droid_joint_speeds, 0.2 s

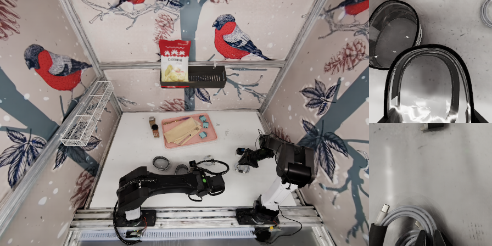R joints -17 104 58 -55 -35 -101, 275 -286 36, 1 60 -80, 99 -12 -7, 7. L joints -77 101 72 -57 -24 -87, 140 0 85, 41 4 -91, 18 -98 4, 72. Camera -122 56 887, 65 0 -76, -1 -100 -1

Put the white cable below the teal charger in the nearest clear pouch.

[-0.04, -0.01, 0.00, 0.00, 0.00, 0.01, 0.98, 0.00, 0.65, 0.86, -0.14, 0.04, 0.20, 0.28]
